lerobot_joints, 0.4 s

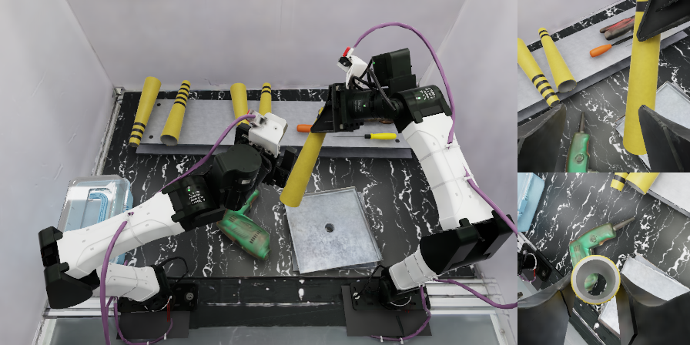R joints 15 88 102 -59 -36 9, 320 -108 327, 41 70 -58, 50 -70 -50, 35. L joints -65 72 73 -17 -34 -5, 242 5 340, 85 -48 -22, -50 -86 -5, 71. Camera -174 33 940, 51 1 -86, 0 -100 -1
{"right_j1.pos": 15.1, "right_j2.pos": 88.3, "right_j3.pos": 101.7, "right_j4.pos": -58.7, "right_j5.pos": -35.7, "right_j6.pos": 9.3, "right_grip.pos": 39, "left_j1.pos": -64.6, "left_j2.pos": 72.3, "left_j3.pos": 73.4, "left_j4.pos": -17.3, "left_j5.pos": -33.7, "left_j6.pos": -5.1, "left_grip.pos": 79}

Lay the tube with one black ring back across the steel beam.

{"right_j1.pos": 14.3, "right_j2.pos": 100.2, "right_j3.pos": 115.3, "right_j4.pos": -62.8, "right_j5.pos": -42.1, "right_j6.pos": 16.7, "right_grip.pos": 0, "left_j1.pos": -63.0, "left_j2.pos": 73.1, "left_j3.pos": 68.1, "left_j4.pos": -9.6, "left_j5.pos": -31.6, "left_j6.pos": -4.6, "left_grip.pos": 80}
